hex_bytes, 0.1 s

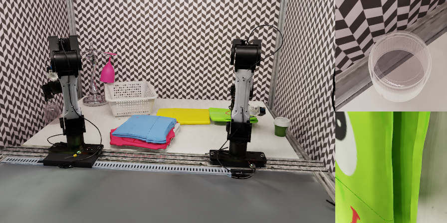R 322 495 1256, 6 75 66, -8 66 -74, 16. L -511 396 1269, -51 73 45, 67 1 75, 88. Camera 541, 0 34 94, 100 0 0

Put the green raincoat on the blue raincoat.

8007F78058087F97F8FFF80080080080080080002D
